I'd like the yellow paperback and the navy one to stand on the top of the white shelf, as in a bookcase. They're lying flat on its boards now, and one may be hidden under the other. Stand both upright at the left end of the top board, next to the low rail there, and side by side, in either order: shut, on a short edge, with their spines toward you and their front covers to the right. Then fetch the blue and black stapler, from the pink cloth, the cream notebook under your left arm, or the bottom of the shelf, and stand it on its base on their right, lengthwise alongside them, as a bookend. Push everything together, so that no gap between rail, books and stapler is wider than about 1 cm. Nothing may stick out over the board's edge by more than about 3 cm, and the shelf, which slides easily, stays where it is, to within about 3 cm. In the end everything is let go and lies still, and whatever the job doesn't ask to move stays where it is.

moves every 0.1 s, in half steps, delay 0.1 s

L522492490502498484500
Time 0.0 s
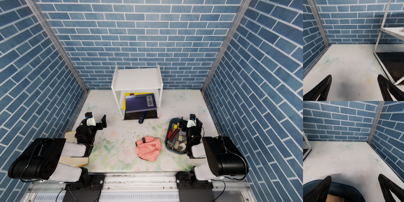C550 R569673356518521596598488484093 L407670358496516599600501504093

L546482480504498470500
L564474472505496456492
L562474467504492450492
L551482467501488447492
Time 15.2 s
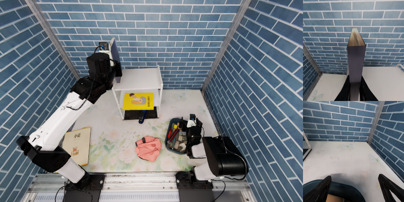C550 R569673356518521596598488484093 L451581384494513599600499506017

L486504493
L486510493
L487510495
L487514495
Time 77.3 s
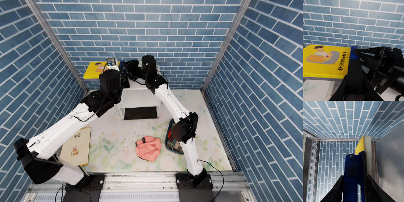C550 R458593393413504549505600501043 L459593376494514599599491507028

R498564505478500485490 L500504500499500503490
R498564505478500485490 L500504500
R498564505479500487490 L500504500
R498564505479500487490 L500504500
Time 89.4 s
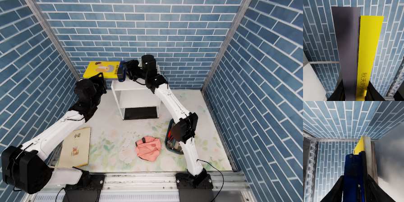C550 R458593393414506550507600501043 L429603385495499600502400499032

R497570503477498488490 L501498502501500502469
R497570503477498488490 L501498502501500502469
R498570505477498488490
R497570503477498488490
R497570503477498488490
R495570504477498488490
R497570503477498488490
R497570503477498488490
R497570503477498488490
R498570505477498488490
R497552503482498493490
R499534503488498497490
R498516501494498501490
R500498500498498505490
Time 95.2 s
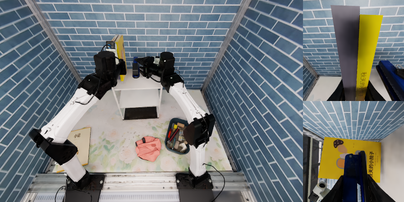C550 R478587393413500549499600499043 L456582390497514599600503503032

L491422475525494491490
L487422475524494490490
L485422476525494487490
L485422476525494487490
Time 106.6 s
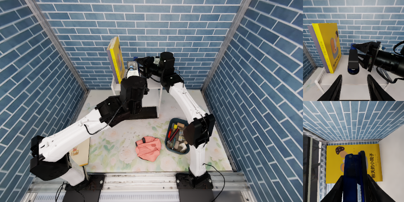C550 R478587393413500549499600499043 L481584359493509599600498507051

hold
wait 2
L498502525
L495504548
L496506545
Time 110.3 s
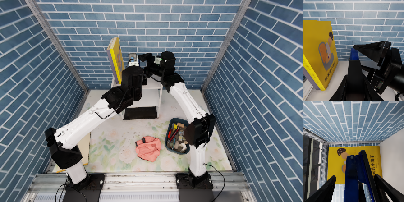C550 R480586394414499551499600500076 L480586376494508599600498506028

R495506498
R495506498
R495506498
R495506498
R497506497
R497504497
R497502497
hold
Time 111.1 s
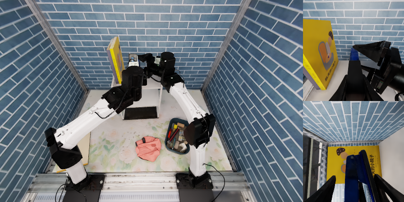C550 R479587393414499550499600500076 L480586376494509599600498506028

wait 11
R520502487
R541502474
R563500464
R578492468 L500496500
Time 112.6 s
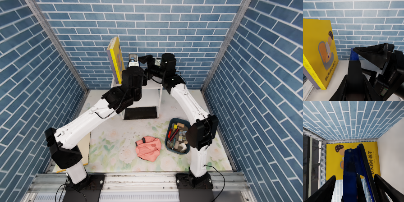C550 R480588389412501548499600497076 L480587376494509599600499506028

R590484472507506501500 L498496501
R592484471507506501500 L498496501
R578490479504506500500 L498496501
R577506486 L491506500497500499490
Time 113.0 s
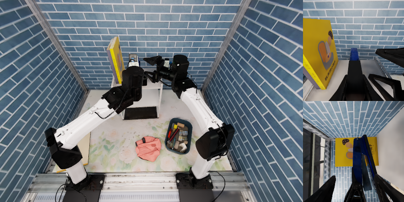C550 R492582380412497547498600501076 L480587375494510599600499506028

R577522493494506496500 L485516500493502499490
R575536498489506496500 L482520499489502500490
R580532494489506496500 L470516496488502497490
R580528487489506496500 L459506492489502494490
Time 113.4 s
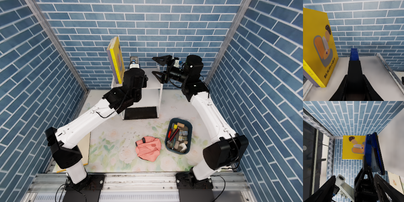C550 R503578373412495547497600504076 L480592376494515599600502506028

R576528489489506496500 L456500489491502493490
R577528491488506497500 L452490486492502492490
R569534494486506497500 L454480485496500491490
R565540500482506499500 L458474483498500490490
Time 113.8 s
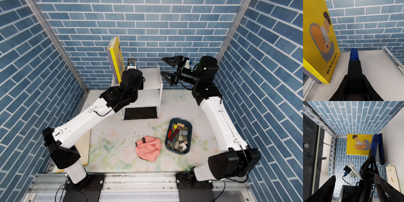C550 R514575366412494547497600508076 L475598377494523597600504505028

R557542506481506497500 L462476484500500489490
R540544517482506499500 L461478486500500491490
R526546526482506499500 L460478489502500490490
R519548533482506499500 L465472489504498489490
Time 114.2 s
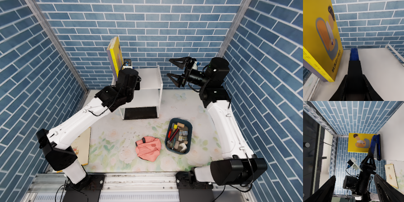C550 R520574362412494547497600508076 L471599377494526596600504505028

R520544535484508498500 L469470489507498491490
R520544537484510498500 L473470488509500490490
R521544539484510498500 L476470489509500490490
R519542538487510499500 L476466491509500490490
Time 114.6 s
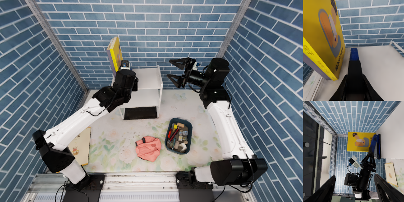C550 R520575362411495546497600506076 L468601377494528596600504505028

R512536532488508498500 L475468493509498492490
R507528525491506500500 L474474491508498492490
R505512515 L477474492508498492490
R502500506 L479472492506498493490
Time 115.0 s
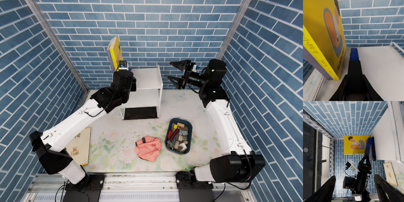C550 R522580366413499548498600499076 L466601377494528596600502505028

R503494501 L482472493507498495490
R502494499 L483472492507498495490
R499494498 L483472492507498495490
R499496498 L483472492507498495490
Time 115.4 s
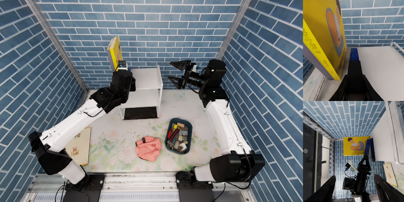C550 R522580366413499550498600499076 L466601377494528596600502505028

R498494496 L486474493507498495490
R498494496 L493476494507498495490
R499496498 L498482496505500496490
R499496498 L502490499
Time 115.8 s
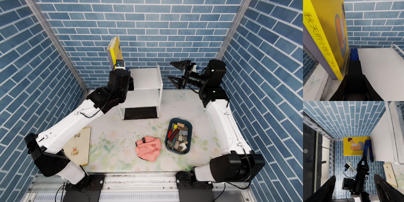C550 R522580366413499550498600499076 L464599376494526596600501506028

R499496498 L503494501
R499496498 L503494501
R499496498 L503494501
R499496498 L503496501
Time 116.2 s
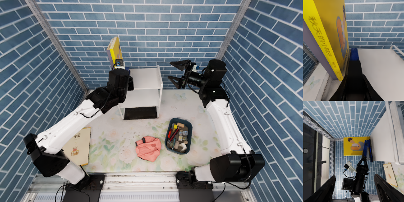C550 R522580366413499550498600499076 L464599376494526596600500506028

hold
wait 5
L498502501
L496504500
L492508501
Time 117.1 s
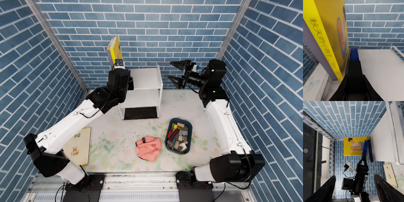C550 R522580366413498550498600500076 L464598376494525597600500506028

L489512500
L487516499
L485516500
L487514501
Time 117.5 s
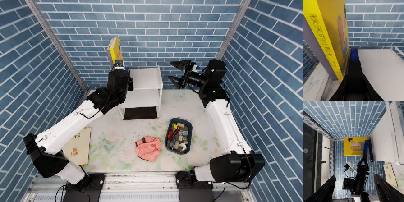C550 R522580366413498550498600500076 L463599376494525597600499507028

L491516500
L493516499
L495518498
L496514500
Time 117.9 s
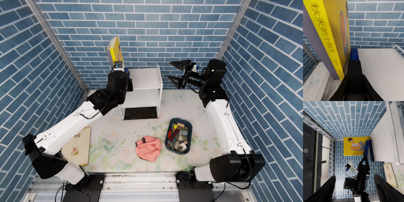C550 R522580366413498550498600500076 L462601376493525597600499507028

L496508500
L496508500
L496508500
L496510500
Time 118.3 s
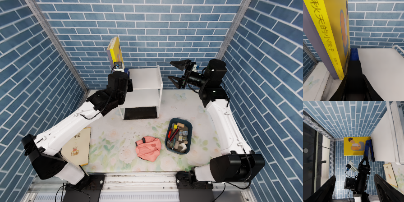C550 R522580366413498550498600500076 L462601376494524597600499507028

L494510501
L496508500
L497508499
L500508500
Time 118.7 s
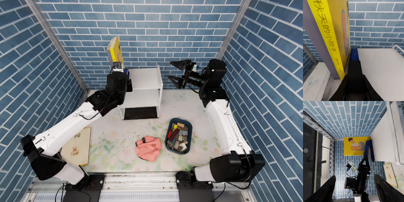C550 R522580366413498550498600500076 L462601376494524597600498506028

L500508500
L500508500
L500508500
L500508500
L500508500
L500508500
L500508500
L500508500
L500508500
L500508500
L500508500
L500508500
L500506500
L500506500
L500506500
L500506500
L500506500499502503519
L500506500499502503519
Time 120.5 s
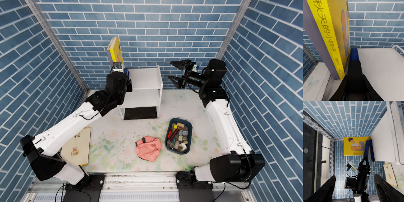C550 R522580366413498550498600500076 L462601376495524597600499506028

L500506500499502503517
hold
hold
hold
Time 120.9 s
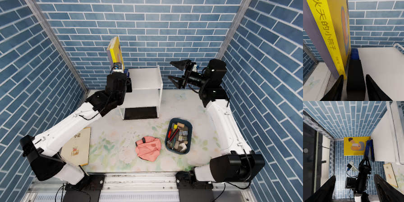C550 R522580366413498550498600500076 L461602376494525597600500506046

L499498487498498501500
L496498471
L496494450498496501500
L495492433498494501500
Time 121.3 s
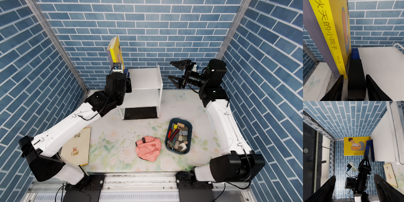C550 R522580366413498550498600500076 L461602374494525597600501506046

L499488418496492502500
L496490417496490502500
L492498431495490504500
L493500444495492504500
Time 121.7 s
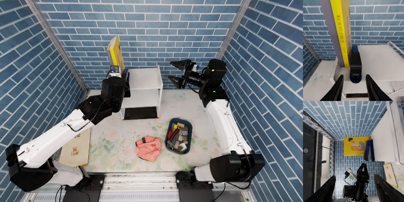C550 R522580366413498550498600500076 L461598363495524597600500506046

L498500455496494502500
L505500461
L505496467498498501500
L502492471
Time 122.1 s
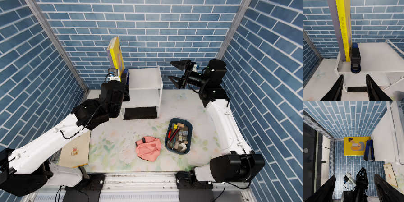C550 R522580366413498550498600500076 L462597356494525597600501506046

L500488474
L500486476501498497500
L501484478
L501480478
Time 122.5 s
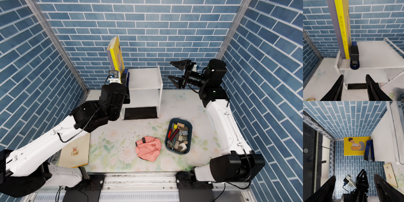C550 R522580366413498550498600500076 L463597353495526596600502505046

L502482480503498497500
L500484485
L497488488
L499492492
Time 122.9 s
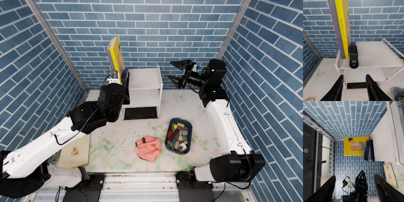C550 R522580366413498550498600500076 L463595351496525597600501504046

L499494494
L501494493
L501496493
L499494494
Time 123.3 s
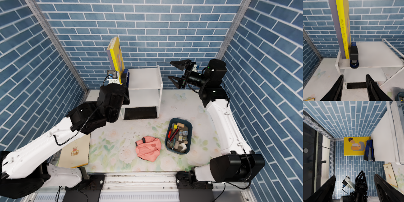C550 R522580366413498550498600500076 L463595351496525597600500504046

L499496498
hold
hold
L503504501
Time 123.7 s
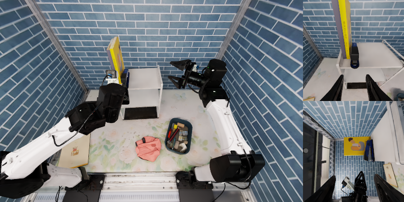C550 R522580366413498550498600500076 L462594350495525597600499506046

L504504500
L503504501
L503504501
L503504501
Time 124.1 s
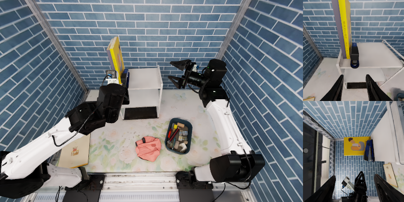C550 R522580366413498550498600500076 L463594350495525597600500506046

L503504501
L503504501
L503504501
L503504501
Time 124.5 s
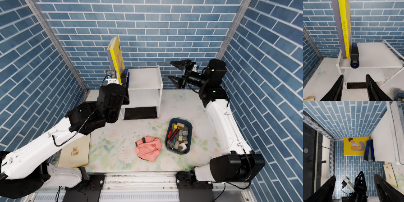C550 R522580366413498550498600500076 L463594350495525597600500506046

L503504501
L503504501
L503502501
L501502502
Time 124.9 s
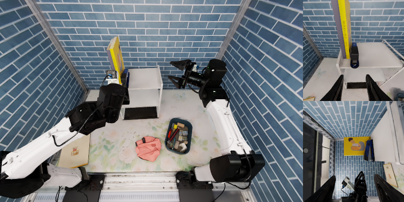C550 R522580366413498550498600500076 L463594350495525597600500506046

hold
hold
hold
hold
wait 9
done
